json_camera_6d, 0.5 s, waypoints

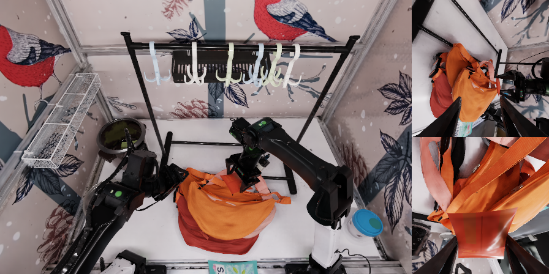R 106 156 792, -30 76 58, 50 64 -59, 72. L -86 139 733, 55 1 83, 64 -64 -42, 61. Camera 882, -1 -65 -76
{"right": {"position": [0.106, 0.156, 0.792], "rotation": [0.813, -0.114, 0.572, 0.501, 0.638, -0.585], "gripper": 0.072}, "left": {"position": [-0.086, 0.139, 0.733], "rotation": [-0.532, -0.765, 0.362, 0.642, -0.644, -0.417], "gripper": 0.061}}

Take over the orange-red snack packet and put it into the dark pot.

{"right": {"position": [0.106, 0.156, 0.792], "rotation": [0.812, -0.114, 0.572, 0.501, 0.638, -0.585], "gripper": 0.069}, "left": {"position": [0.015, 0.167, 0.726], "rotation": [-0.508, -0.646, 0.570, 0.408, -0.763, -0.501], "gripper": 0.060}}
